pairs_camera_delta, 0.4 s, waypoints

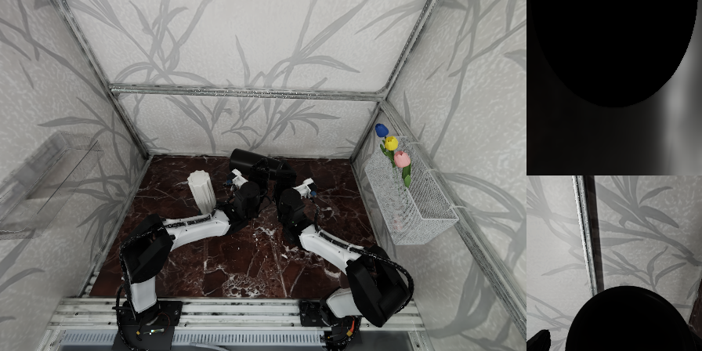R 69 -15 772, -2 -79 61, -7 61 79, 93. L 1 -23 787, 25 -74 63, 4 -64 -77, 86. Camera 865, 3 -63 -78

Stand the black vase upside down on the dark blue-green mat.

R: position x=+0 y=+39 z=-5 rotation rx=-2.1 ry=+1.8 rz=-1.8 grip=-1 | L: position x=+0 y=-6 z=-9 rotation rx=+0.5 ry=-0.1 rz=-0.2 grip=-26
